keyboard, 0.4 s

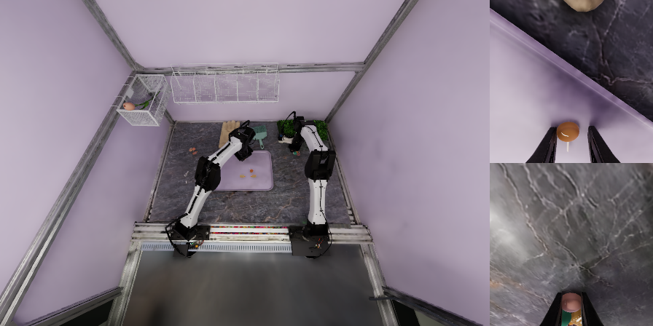R 295 837 499, -1 100 0, 47 0 89, 20. L -23 832 440, 7 100 7, 80 -9 60, 30. Camera 850, -2 90 44, 100 3 0

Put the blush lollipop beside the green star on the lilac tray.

R> a14 r51 s7 i2 e3 x6 L> a18 r43 s3 i1 z22
